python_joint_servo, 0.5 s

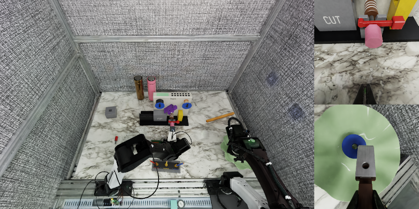R joints 1 50 43 -72 29 32, 143 -387 137, 17 -49 -85, -58 -75 32, 18. L joints -65 116 60 -2 -47 -48, 289 -25 32, 82 -2 -57, -4 -100 -2, 4. Camera -118 64 887, 63 0 -78, -1 -100 -1
right.servo_j([0.021, 0.873, 0.742, -1.260, 0.512, 0.552])
right.gripper.move(0.018)
left.servo_j([-1.135, 2.021, 1.043, -0.039, -0.823, -0.846])
left.gripper.move(0.004)

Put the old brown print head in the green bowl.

right.servo_j([-0.333, 0.794, 0.639, -1.125, 0.347, 0.188])
right.gripper.move(0.000)
left.servo_j([-1.110, 2.269, 1.243, 0.287, -0.958, -0.649])
left.gripper.move(0.003)
